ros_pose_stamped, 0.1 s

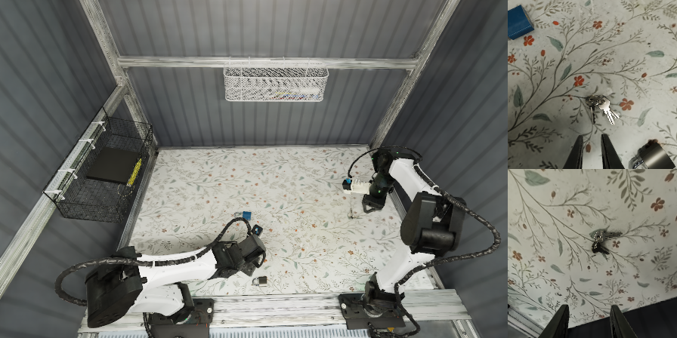R 309 -366 119, -5 0 -100, 86 -51 -4, 39. L 158 89 56, 44 -27 -86, -55 -83 -2, 19. Camera -151 86 890, 65 -2 -76, -3 -100 1
right_pose: {position: {x: 0.3092, y: -0.3659, z: 0.1185}, orientation: {x: -0.868, y: -0.497, z: 0.021, w: 0.010}}
right_gripper: {position: 0.0390}
left_pose: {position: {x: 0.1581, y: 0.0889, z: 0.0556}, orientation: {x: 0.922, y: -0.281, z: 0.256, w: 0.066}}
left_gripper: {position: 0.0187}

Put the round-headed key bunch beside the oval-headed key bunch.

right_pose: {position: {x: 0.3079, y: -0.3663, z: 0.1197}, orientation: {x: -0.869, y: -0.495, z: 0.020, w: 0.009}}
right_gripper: {position: 0.0395}
left_pose: {position: {x: 0.1702, y: 0.0853, z: 0.0444}, orientation: {x: 0.930, y: -0.228, z: 0.280, w: 0.064}}
left_gripper: {position: 0.0183}
